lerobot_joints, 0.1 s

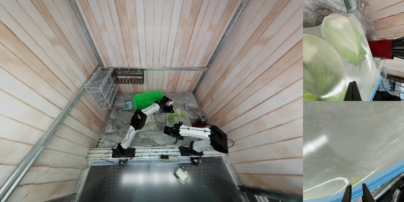R joints 61 79 43 -68 24 89, 130 -209 52, 23 -39 -89, -45 -85 26, 17. L joints -44 136 116 -30 39 -35, 353 -184 111, -8 -80 -60, -36 -53 77, 0. Camera -128 64 886, 63 -2 -77, -2 -100 0
{"right_j1.pos": 61.3, "right_j2.pos": 79.3, "right_j3.pos": 42.9, "right_j4.pos": -68.1, "right_j5.pos": 24.1, "right_j6.pos": 89.2, "right_grip.pos": 18, "left_j1.pos": -43.7, "left_j2.pos": 136.0, "left_j3.pos": 116.1, "left_j4.pos": -30.4, "left_j5.pos": 39.5, "left_j6.pos": -35.0, "left_grip.pos": 0}

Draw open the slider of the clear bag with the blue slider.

{"right_j1.pos": 62.4, "right_j2.pos": 86.0, "right_j3.pos": 49.8, "right_j4.pos": -62.0, "right_j5.pos": 26.5, "right_j6.pos": 86.9, "right_grip.pos": 14, "left_j1.pos": -42.6, "left_j2.pos": 136.7, "left_j3.pos": 116.1, "left_j4.pos": -31.7, "left_j5.pos": 35.0, "left_j6.pos": -34.7, "left_grip.pos": 0}
